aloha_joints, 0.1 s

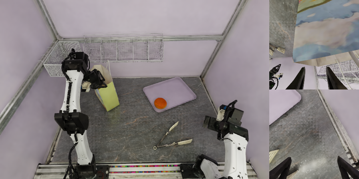R joints -30 50 45 -51 -4 -7, 212 -411 152, 52 -21 -83, -38 -93 0, 96. L joints 1 116 137 -89 29 -112, 427 238 290, 33 -48 -81, 92 35 17, 45. Camera -121 57 881, 64 -1 -77, -2 -100 0
[0.022, 2.024, 2.400, -1.562, 0.508, -1.955, 0.46, -0.521, 0.879, 0.780, -0.883, -0.068, -0.124, 0.99]

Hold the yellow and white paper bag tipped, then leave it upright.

[0.027, 2.043, 2.296, -1.507, 0.604, -2.020, 0.46, -0.521, 0.879, 0.780, -0.883, -0.068, -0.124, 0.99]
